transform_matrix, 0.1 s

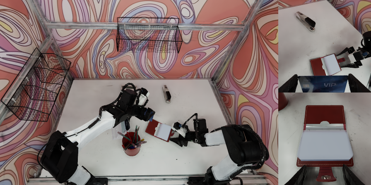R 266 -162 13, 33 73 -60, 91 -42 0, 61. L 328 3 202, 42 -67 -61, -66 -69 31, 85. Camera -115 59 891, 63 -2 -77, -1 -100 1
right matrix: 0.252 0.909 0.332 0.266 0.546 -0.416 0.727 -0.162 0.799 -0.002 -0.601 0.013; gripper: 0.061
left matrix: 0.625 -0.658 0.420 0.328 -0.271 -0.688 -0.673 0.003 0.732 0.307 -0.608 0.202; gripper: 0.085

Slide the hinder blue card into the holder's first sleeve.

right matrix: 0.252 0.909 0.331 0.266 0.544 -0.416 0.728 -0.162 0.800 -0.003 -0.600 0.013; gripper: 0.060
left matrix: 0.779 -0.386 0.495 0.341 -0.098 -0.854 -0.512 -0.001 0.620 0.350 -0.702 0.181; gripper: 0.081
